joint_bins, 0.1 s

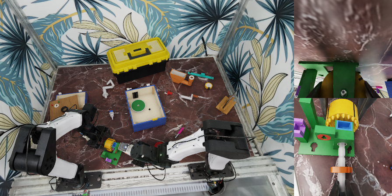R joints 81 94 36 11 17 3, 107 62 40, 38 59 -71, 91 -39 16, 10. L joints -13 85 39 -51 31 -79, 159 180 36, -23 -48 -85, 92 -38 -4, 60. Camera -139 -7 882, 55 -3 -84, -8 -100 -1

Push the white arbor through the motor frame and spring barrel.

128 130 130 127 128 128 0 126 127 127 129 127 126 50
